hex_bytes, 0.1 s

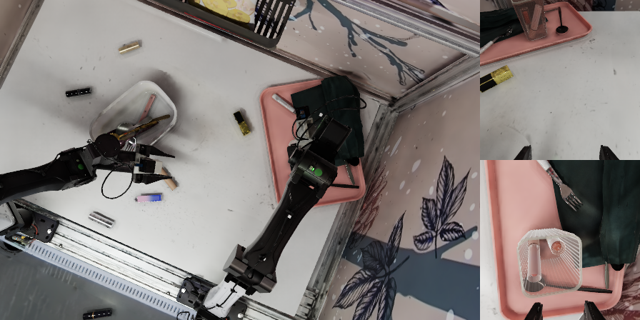R 177 929 106, 15 96 25, 97 -20 16, 29. L -196 1006 73, 90 42 -9, -15 11 -98, 50. Camera 1115, 0 100 9, 100 0 0

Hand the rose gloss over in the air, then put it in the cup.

done
